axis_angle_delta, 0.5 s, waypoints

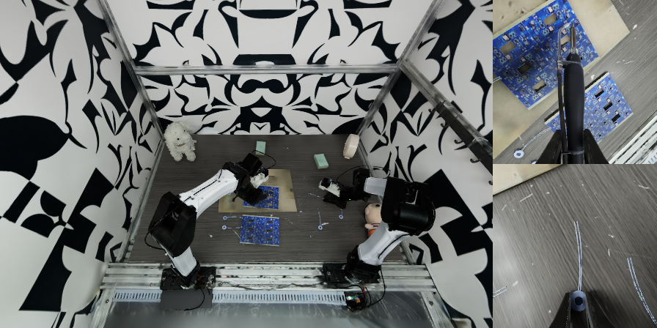R 317 -296 14, 26 51 -82, 89 -45 0, 16. L 263 48 125, 5 -34 -94, -66 -72 23, 18. Camera -131 93 900, 60 -2 -80, -3 -100 0

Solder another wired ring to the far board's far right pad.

right position: 0.0 0.0 3.1; rotation: -0.32 -0.95 -0.04 0.1; gripper: 1.3
left rotation: 0.65 0.76 -0.02 0.1; gripper: 0.0
